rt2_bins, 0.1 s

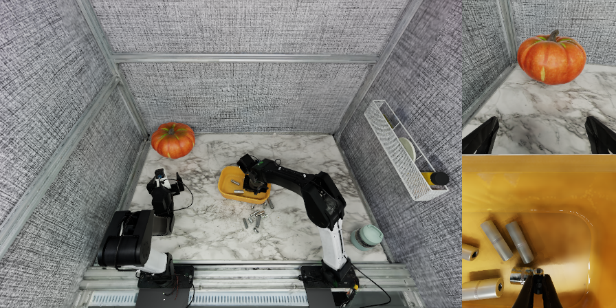R 359 -46 34, 25 -1 -97, -19 -98 -3, 10. L 366 350 124, 96 23 -18, 23 -97 0, 92. Camera -109 66 872, 63 0 -78, 0 -100 0

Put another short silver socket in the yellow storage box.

0 129 128 128 128 127 128 255 128 128 128 128 128 128 0
